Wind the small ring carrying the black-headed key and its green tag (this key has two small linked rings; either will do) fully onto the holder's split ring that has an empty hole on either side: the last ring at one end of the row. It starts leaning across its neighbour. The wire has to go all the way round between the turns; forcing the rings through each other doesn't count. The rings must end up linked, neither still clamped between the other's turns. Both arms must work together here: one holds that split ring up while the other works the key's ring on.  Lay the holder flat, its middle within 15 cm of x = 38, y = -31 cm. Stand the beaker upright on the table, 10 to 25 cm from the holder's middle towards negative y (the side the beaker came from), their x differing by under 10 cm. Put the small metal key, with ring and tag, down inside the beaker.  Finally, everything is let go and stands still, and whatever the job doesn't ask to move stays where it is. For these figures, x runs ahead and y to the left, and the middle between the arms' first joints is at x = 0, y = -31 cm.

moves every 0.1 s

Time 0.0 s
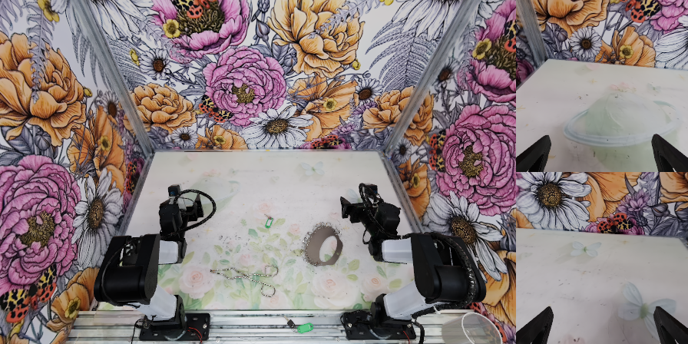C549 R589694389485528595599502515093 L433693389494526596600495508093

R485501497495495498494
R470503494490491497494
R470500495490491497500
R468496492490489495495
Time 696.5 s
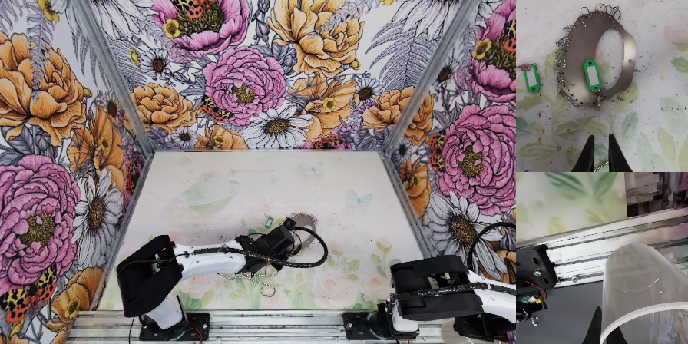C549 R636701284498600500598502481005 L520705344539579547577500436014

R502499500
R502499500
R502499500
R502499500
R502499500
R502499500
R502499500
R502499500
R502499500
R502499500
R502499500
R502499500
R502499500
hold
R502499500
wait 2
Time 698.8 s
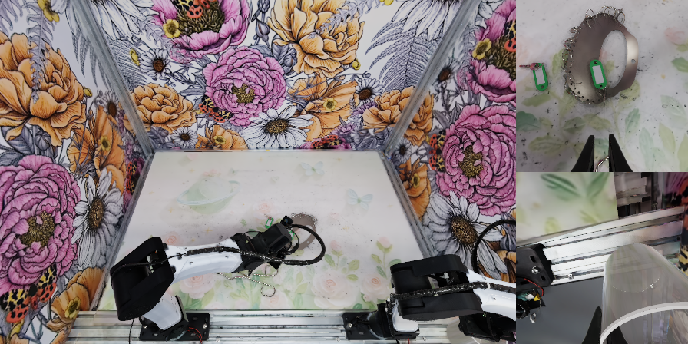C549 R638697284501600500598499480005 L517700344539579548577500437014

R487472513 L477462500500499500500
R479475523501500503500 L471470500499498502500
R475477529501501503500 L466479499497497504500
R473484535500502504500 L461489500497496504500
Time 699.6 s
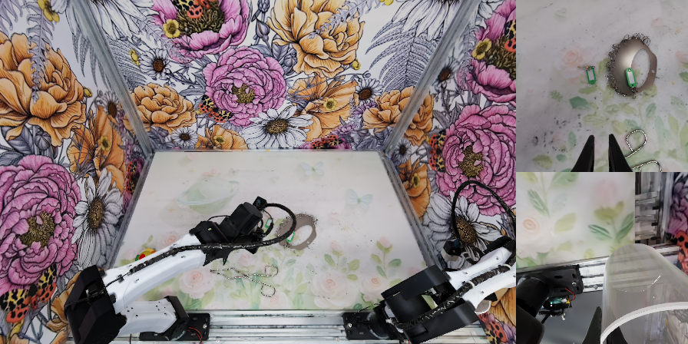C549 R630687304500600500599500486005 L498682349536577553584499446014

R482496533500506501500 L464509501497494504500
R481497533500506501500 L462510501497494504500
R481498533500507501500 L461510501497494503500
R482500531500506501500 L464510501496494503500
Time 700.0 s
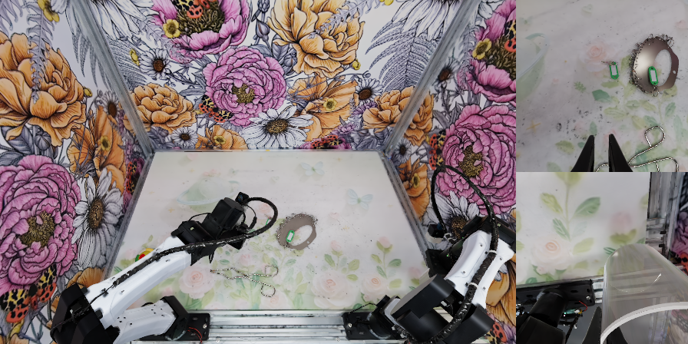C549 R624686316500600500599500487005 L485681352530577557589500454014

R480501531500507501500 L463509502496494503500
R478500532500507501500 L464509502496495503500
R479500531501506500500 L466510501496495503500
R478501531501507500500 L466510500496496502500
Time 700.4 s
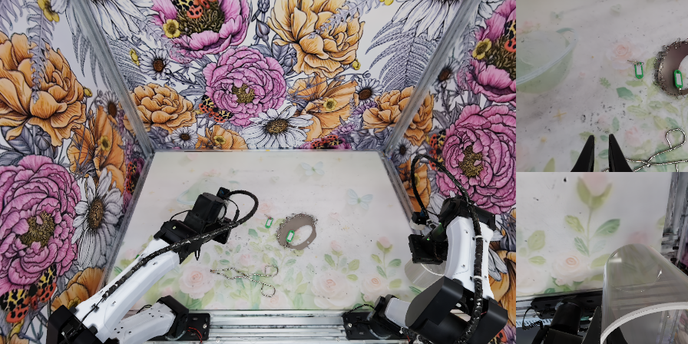C549 R616686326500600499599500487005 L473679355523577560593500463014

R475502530501507500500 L466509501496496502500
R476502529501506500500 L468510501496496502500
R475502530501506500500 L469509501496496502500
R474502531502507500500 L469509501496496501500
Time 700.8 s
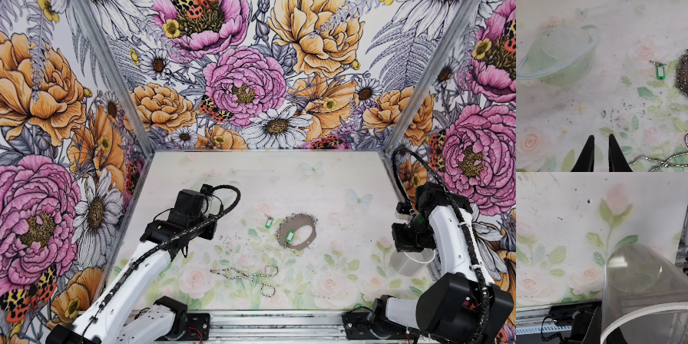C549 R608686335500600498599500486005 L460679357517577561596501472014

R474502529502506500500 L470508502496496501500
R473502530502506500500 L470506503496496500500
R473502531502505500500 L470504504497497500500
R474502530501505500500 L472502505498497500500
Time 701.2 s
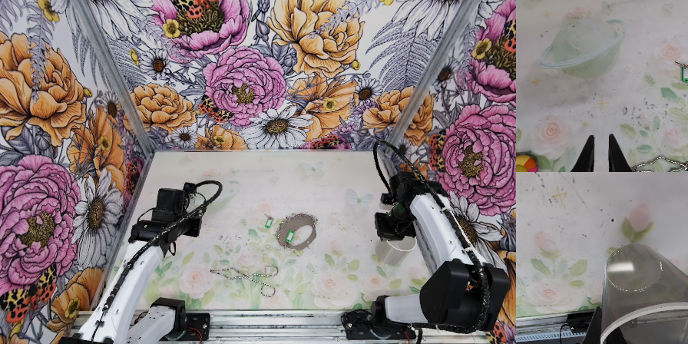C549 R598687344500600498599500485005 L448679358511578561598501482014

R473502531501505500500 L486501504
R472502531501505500500 L499501504498503499500
R474502529502504500500 L505503503498504499500
R473504529502504500500 L504503502498502499500
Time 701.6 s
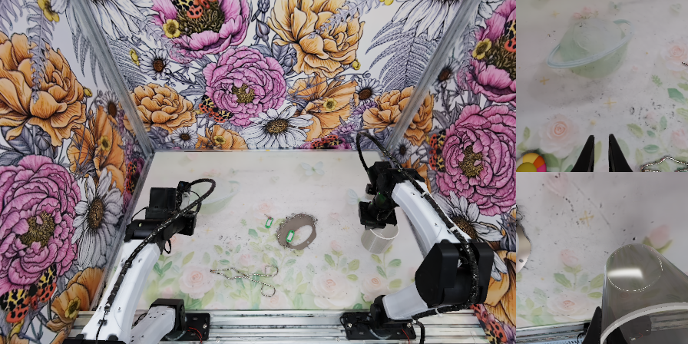C549 R589688354500600499599500483005 L445679359510579561598501482014

R473506530501503499500 L503503502
R477506526 L503503502
R480508524 L503503502
R484508520501503500500 L503503502
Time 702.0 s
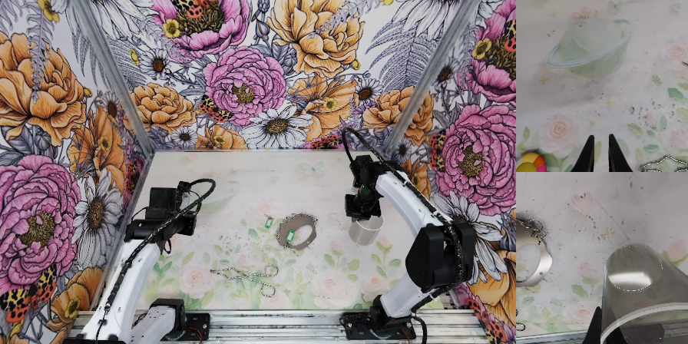C549 R581689361500600499598500482005 L445679359510579561598501482014

R485509519 L503503502
R488508516 L503503502
R491509513 L503503502
R493509510 L502502502
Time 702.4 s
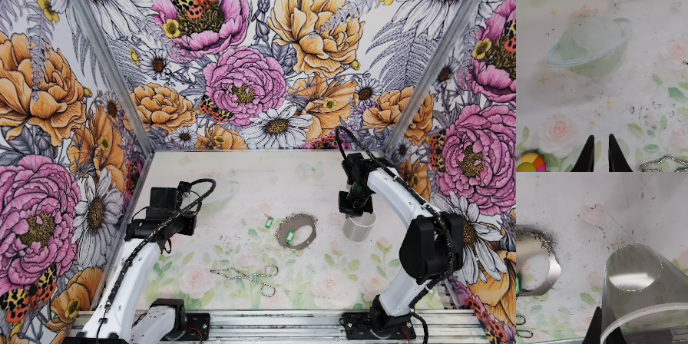C549 R578692366500600499598500481005 L445679359510579560598501481014

R494509509 L502501502
R494509509 L502499501
R495509509 L502499501
R495509508
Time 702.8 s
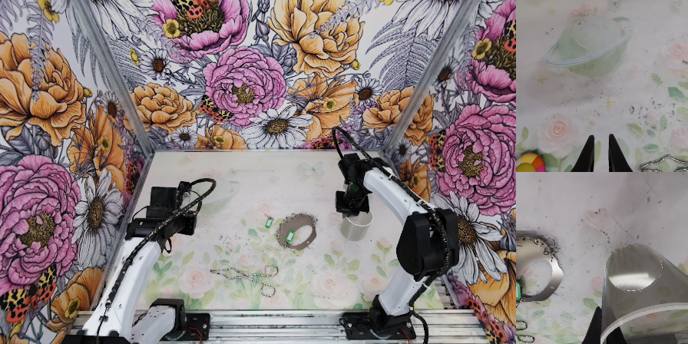C549 R576694367500600499598499481005 L445680359511580560598501481014

R495509508
R496507507
R497505505
R498504504
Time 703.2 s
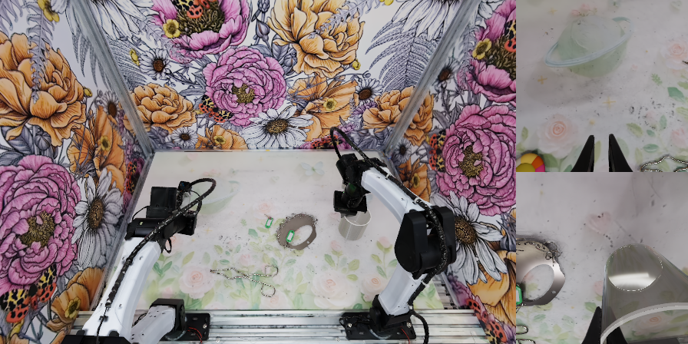C549 R575695369500600499598500480005 L445680359511579560598501481014

R498503503
R498503503
R499503502
R499503502
R499503502
R499503502
R499503502
R499503502
R499502501
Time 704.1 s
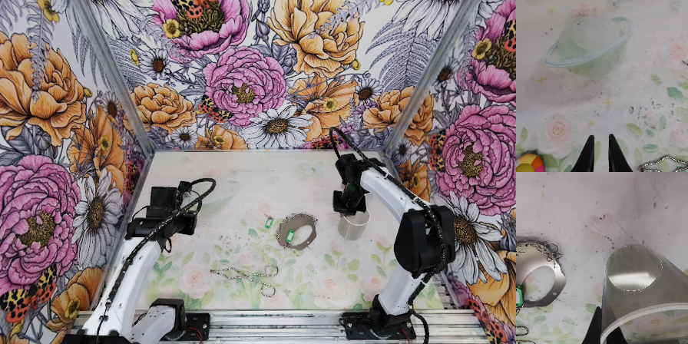C549 R575696369500600500598500481005 L445680359511580560598501481014

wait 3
R500503500
R500506500
R500508500
R501511498
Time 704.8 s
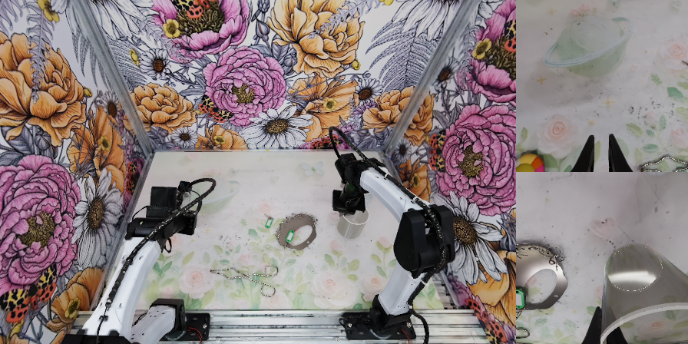C549 R575696371500600501598500481005 L445680359511580560598501481014

R501514496
R501514494
R501513495
R501513495
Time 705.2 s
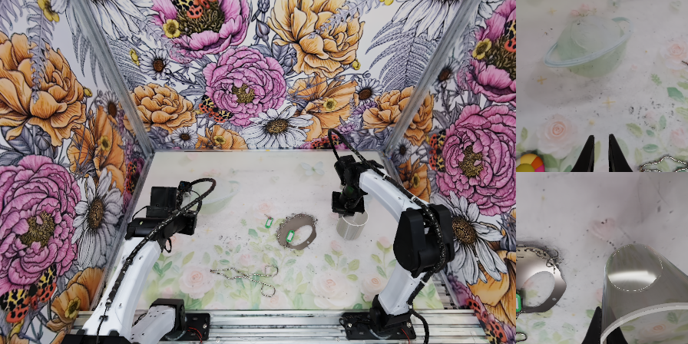C549 R575699370500600501598500481005 L445679359511579560598501481014

R501513496
R501513495
R501513494
R501513494
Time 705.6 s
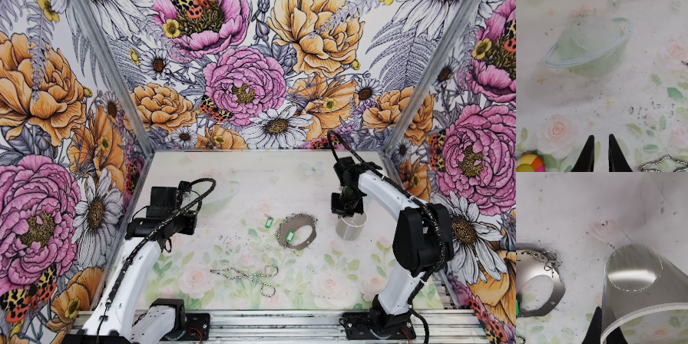C549 R575701371500600501598500481005 L445679359511579560598501481014

R502513494
R502513495
R500500500500500500500
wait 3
R500500500500500500514
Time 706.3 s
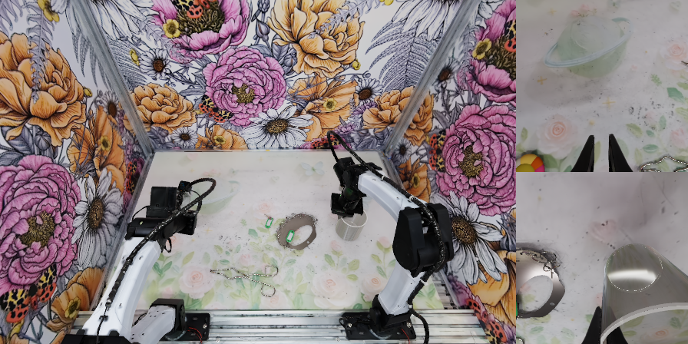C549 R575701370500600501598500481007 L445679359511579560598501481014

hold
hold
R500500500500500500491
R500500500500500500495
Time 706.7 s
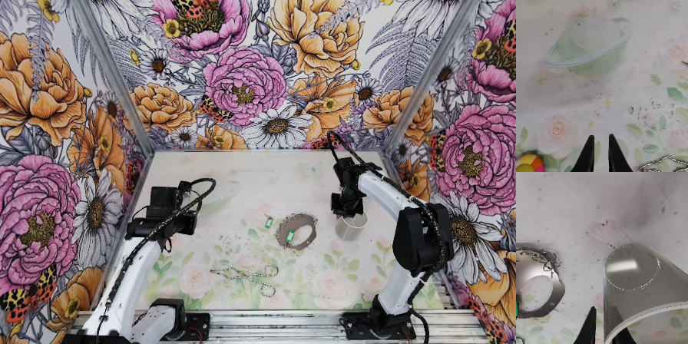C549 R575701370500600501598500481013 L445679359511579560598501481014

R500500500500500500494
hold
hold
hold
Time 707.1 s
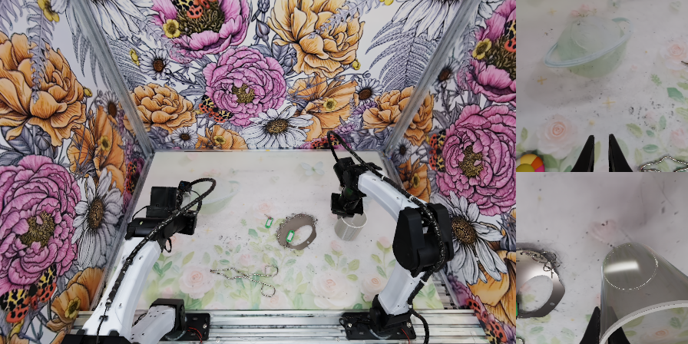C549 R575701370500600501598500481008 L445679359511579560598501481014

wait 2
R500500500500500500509
R500500500500500500509
R500500500500500500505
hold
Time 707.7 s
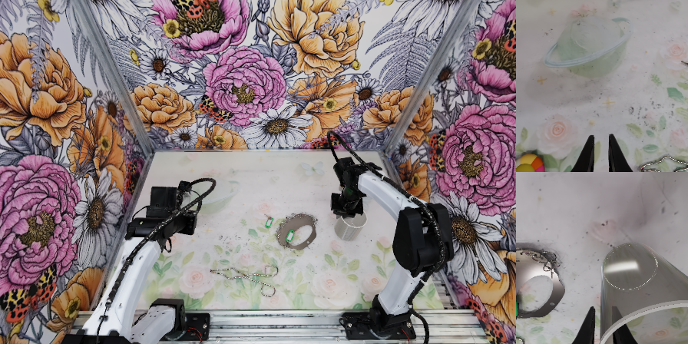C549 R575701370500600501598500481016 L445679359511579560598501481014

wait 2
R500498500500500500509
R500496500500500500509
R500486500500500500505
R499478500
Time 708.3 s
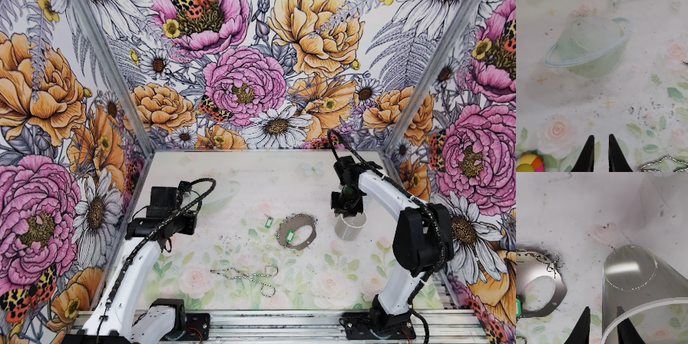C549 R574699372500600503598501481025 L445679359511579560598501481014

R493471498
R488468495
R476477492497500499500
R467487492496501499500
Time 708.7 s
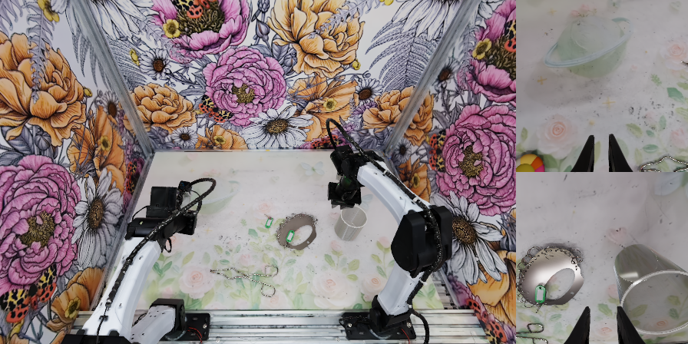C549 R568689374498600507598503482025 L445679359511579560598501481014

R471498491494501498500
R470505494495502498505
R469506496496503498505
R466506498497504499500
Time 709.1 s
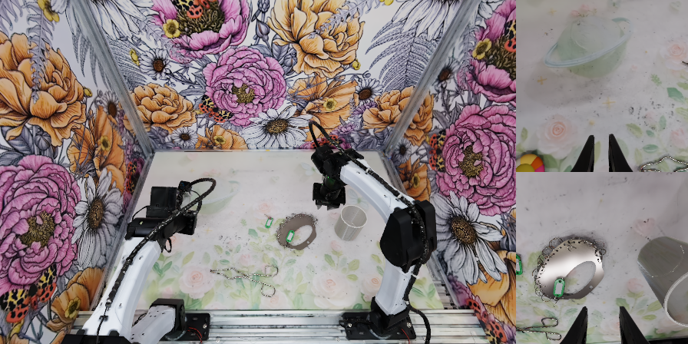C549 R555689373499600503599502484029 L445679359511579560598501481014

R462507500498504499500
R462509501498504499500
R464509501498504498500
R465513501498506498500
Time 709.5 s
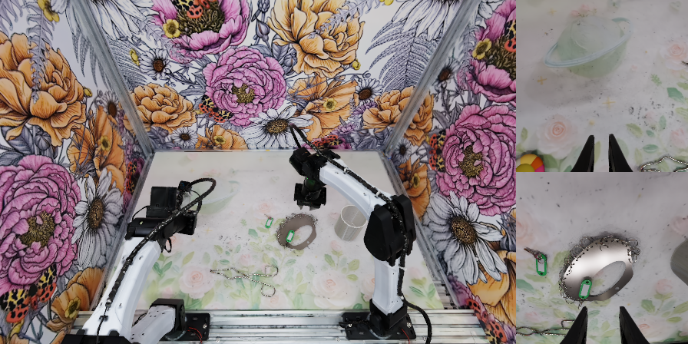C549 R541692374499600503599502483029 L445679359511579560598501481014

R465515500498507498500
R468517500498508498500
R468520501498510498500
R468521502497511498500
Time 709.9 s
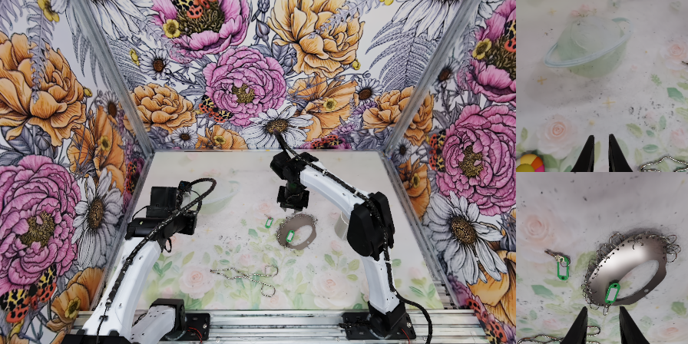C549 R528697375499600502597501478029 L445679359511579560598501481014

R469522502497511498500
R471523501497511498500
R477522498497510498500
R482520498497509498500
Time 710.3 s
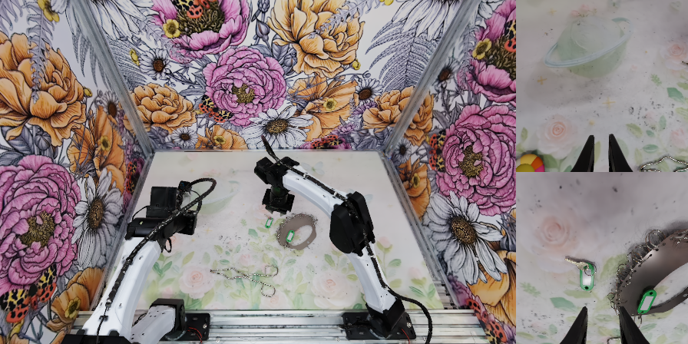C549 R517705376499600501595501469029 L445679359511579560598501481014

R486517498497507498500
R491515499498506498500
R495514498498504498500
R498513497498503498500
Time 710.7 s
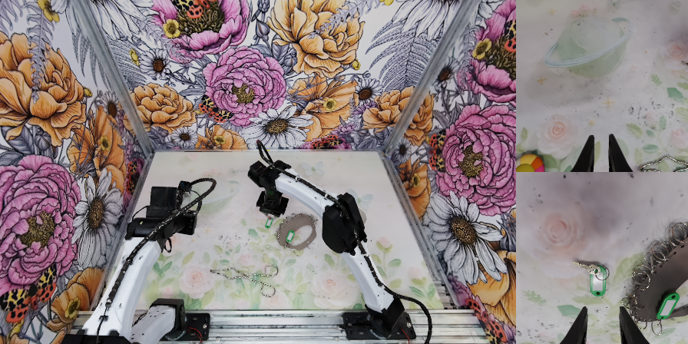C549 R513709376500600500594500465029 L445679359511579560598501481014

R498512499
R498512500
R497513500
R497513500
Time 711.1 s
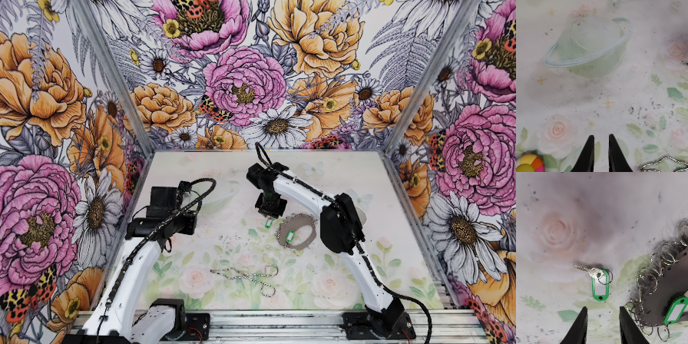C549 R512711376500600499593499464029 L445679359511579560598501481014

R497511499
R499509499
R501507499
R502506499
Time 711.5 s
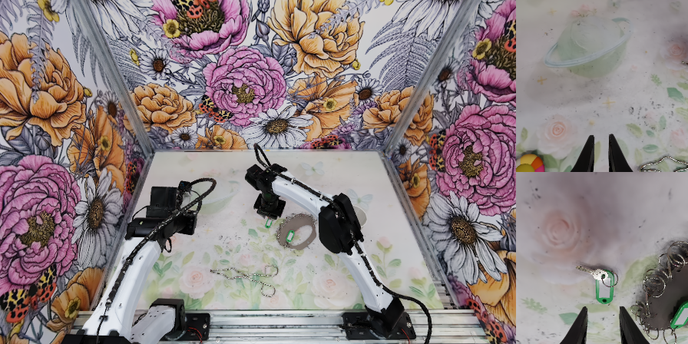C549 R511712376500600500593500464029 L445679359511579560598501481014

R503506499
R503506499
R503506499
R503506499
R503506499
R503506499
R503506499
R503505499
R502503499
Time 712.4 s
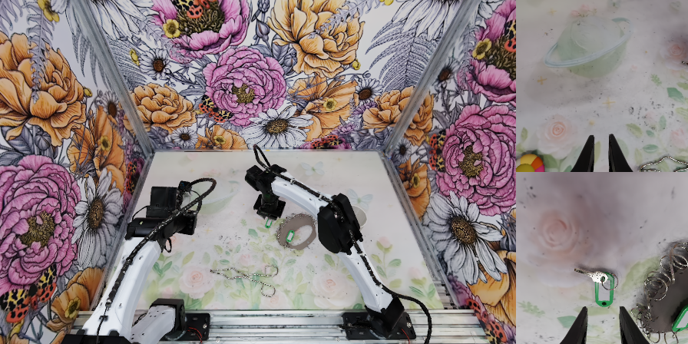C549 R511713376501600499593499464029 L445679359511579560598501481014

R502501499
R502501499
R502500499
R502500499
R502500499
R502500499
R502500499
R502501499
R502500499
hold
R502501499
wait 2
R501504498
R501506498
R501508498
R501509499
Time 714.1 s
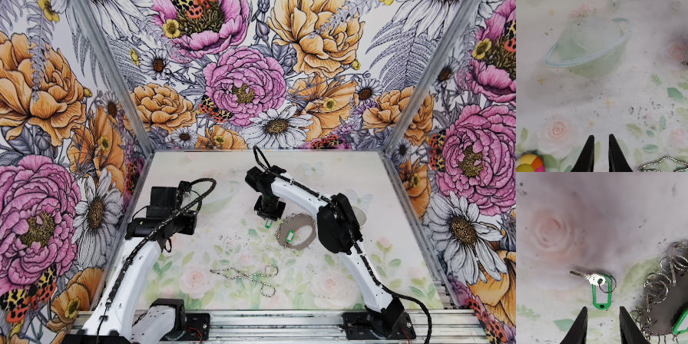C549 R511715376501600498593498464029 L445679359511579560598501481014

R500510499
R500509499
R499507500
R498506501
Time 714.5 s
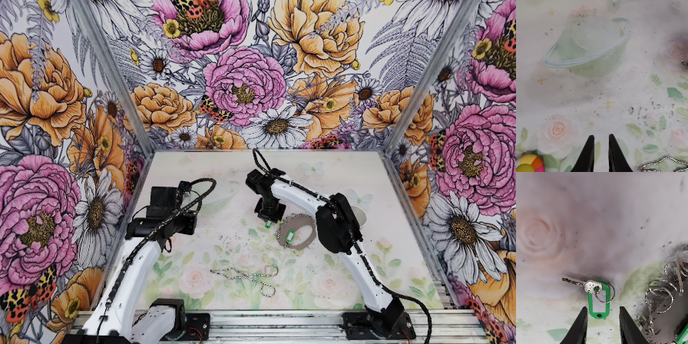C549 R512718375502600498593497463029 L445679359511579560598501481014

R498505501
R499506500
R499505500
R499505500
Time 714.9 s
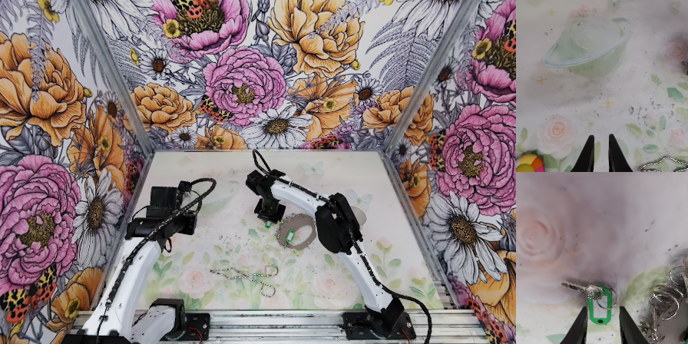C549 R512719375501600498593498463029 L445679359511579560598501481014

R499504500
R499505499
R500505499
R500505499
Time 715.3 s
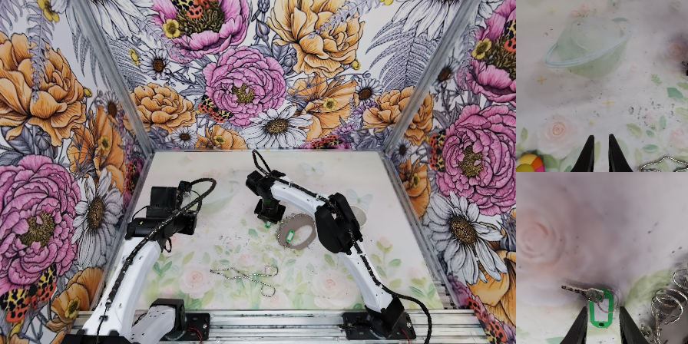C549 R512720375501600498593498463029 L445679359511579560598501481014

R500505499
R499505499
R499505499
R500506499
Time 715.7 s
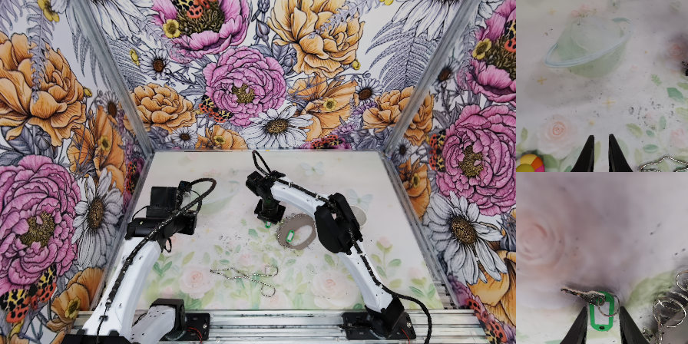C549 R511720376501600499593499463029 L445679359511579560598501481014

R500507498
R500500500
hold
R500499500
hold
R500499500500500500495
R500499500500500500495
R500499500500500500490
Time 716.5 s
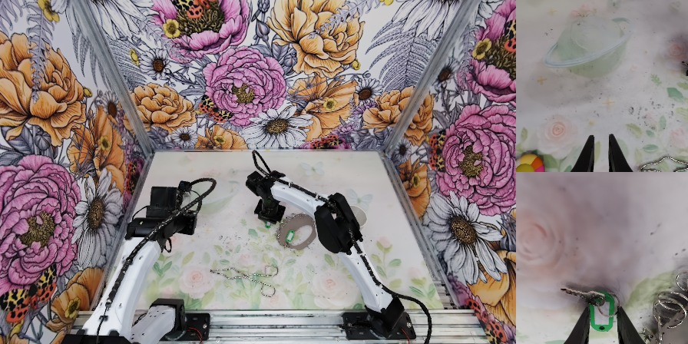C549 R511721376501600499593499463023 L445679359511579560598501481014

R500499500500500500490
R500499500500500500490
R500499500500500500490
R500499500500500500495
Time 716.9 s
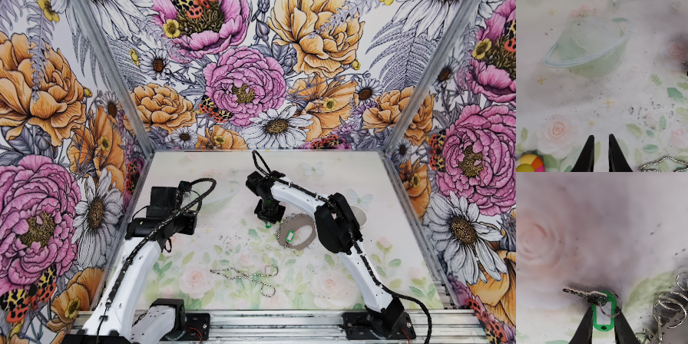C549 R511721376501600499593499463020 L445679359511579560598501481014

R500499500500500500495
R500499500500500500495
R500499500500500500505
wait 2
R500492500
R500484500
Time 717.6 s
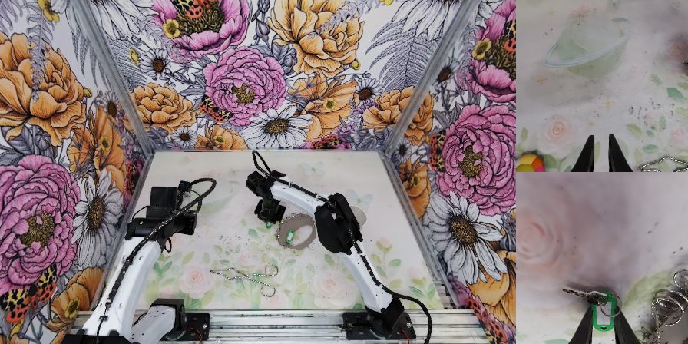C549 R512720375501600498593498463020 L445679359511579560598501481014

R500474500
R501467500
R506461498
R510456496
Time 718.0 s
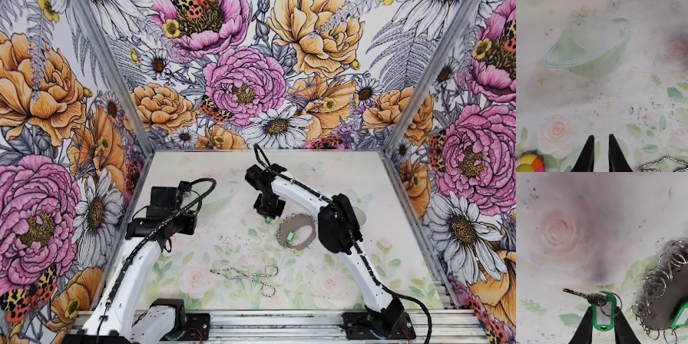C549 R511711376501600499593499463020 L445679359511579560598501481014

R521454493
R529450493
R541446495
R548445495
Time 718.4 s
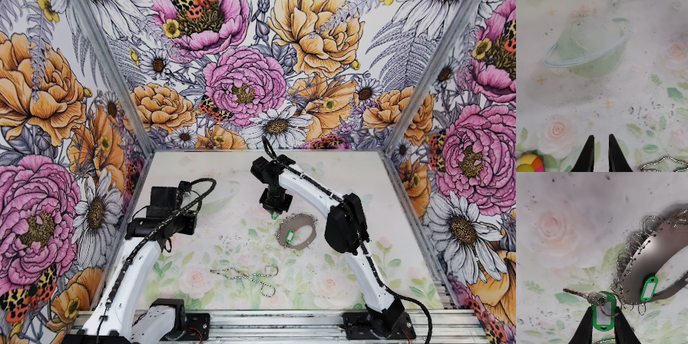C549 R518700374501600498593498462020 L445679359511579560598501481014

R551454493
R548463493
R539473493501497500500
R538477494501497500500
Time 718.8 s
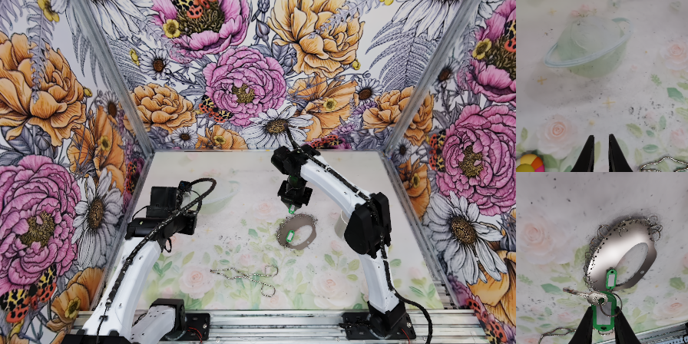C549 R532690373501600497592498461020 L445679359511579560598501481014

R541478493501497500500
R539479494502497501500
R541478495502497501500
R542479495502496501500
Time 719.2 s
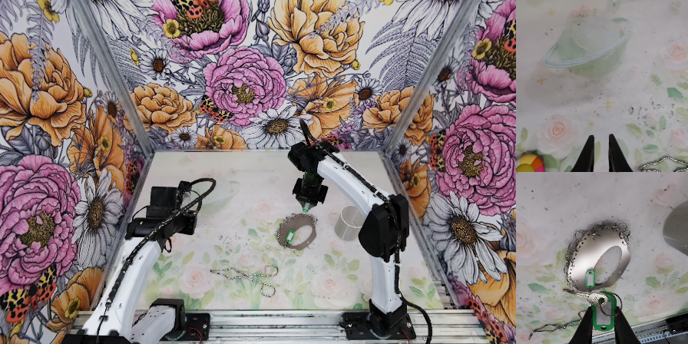C549 R544685372501600497592498461020 L445679359511579560598501481014

R539482494502496501500
R542484493502496501500
R543484492502496501500
R537486493502496501500
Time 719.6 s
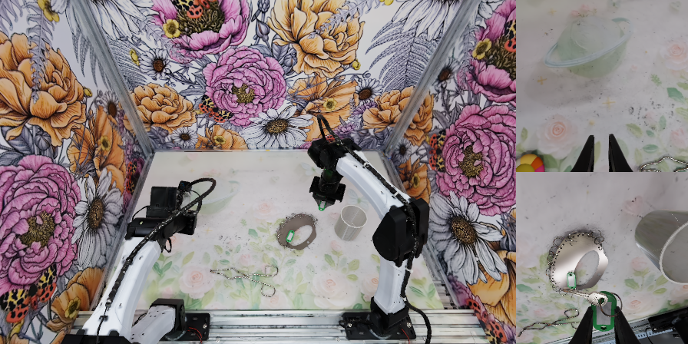C549 R557682371501600497592498461020 L445679359511579560598501481014

R538488493502496501500
R540490493502496500500
R532492493502496500500
R531493494503496500500
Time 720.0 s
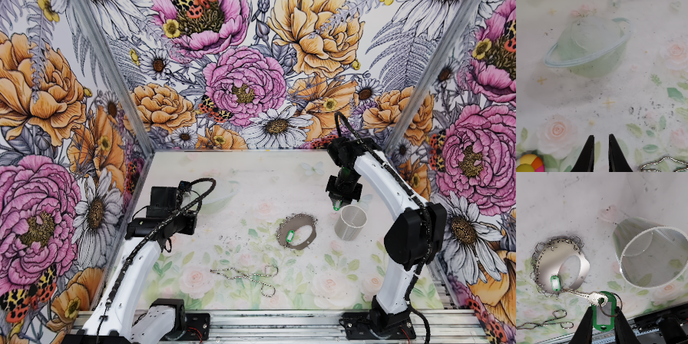C549 R568680370500600496592498460020 L445679359511579560598501481014

R528494494503496500500
R529495495503496500500
R522494498503497500500
R518495499504497500500
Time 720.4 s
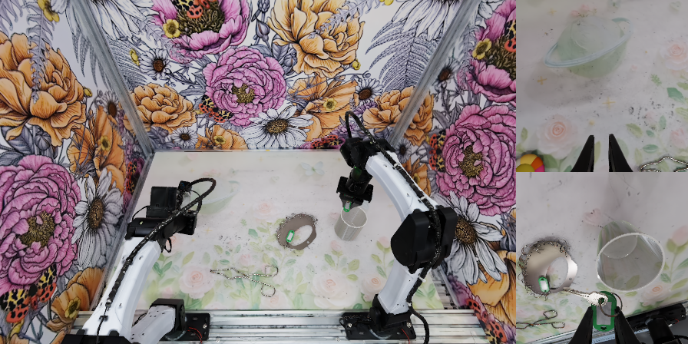C549 R575680369500600495592498461020 L445679359511579560598501481014

R515495498504497500500
R516495497504497500500
R515494498504498500500
R514495499504497500500
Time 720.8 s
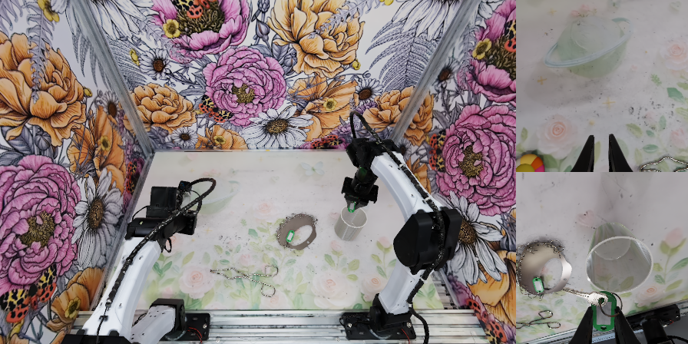C549 R579680368500600495592498462020 L445679359511579560598501481014

R513495499504497500500
R513496499504498500500
R512495499504498500500
R509495499504498500500
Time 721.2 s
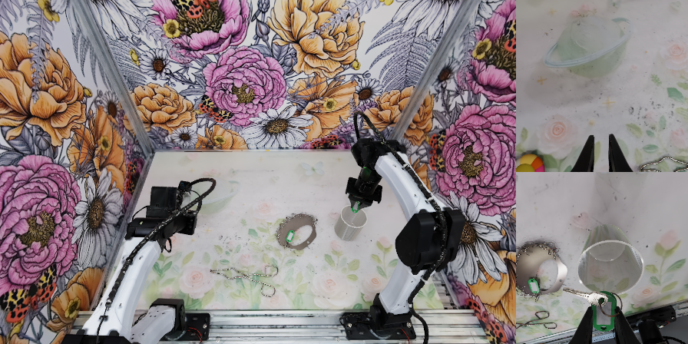C549 R582680368500600495593498462020 L445679359511579560598501481014

R506495499504498500500
R504495499504498500500
R504495499504498500500
R504495499504499500500
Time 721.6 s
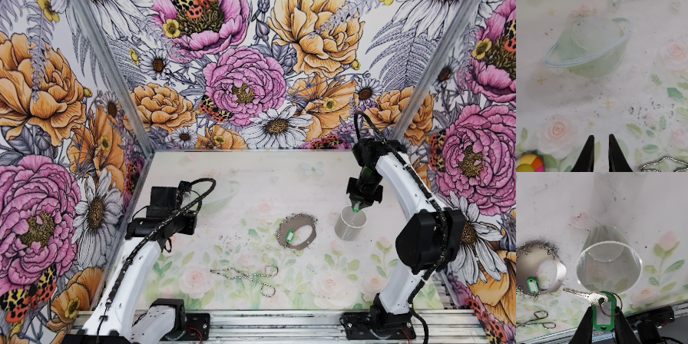C549 R583680368500600495593498463020 L445679359511579560598501481014

R504495499504499500500
R504495499504499500500
R504495499504499500500
R504494499504499500500
R504495499504499500500
R503495500504499500500
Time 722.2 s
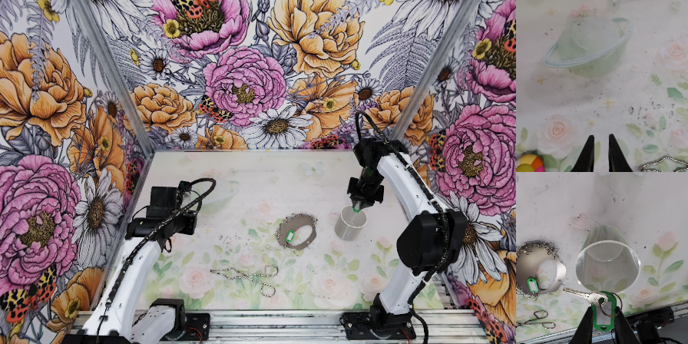C549 R583679368500600496593499463020 L445679359511579560598501481014

R502497500503499500500
R502498500
R502498500
R502497500
R502497500
R502497500
R502497500
R502497500
R502497500
R502497500
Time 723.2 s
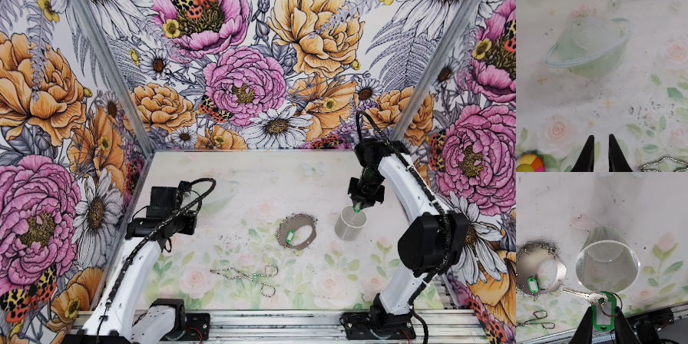C549 R583679368499600497593500463020 L445679359511579560598501481014

R502498500
hold
hold
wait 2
R501501500499494494500
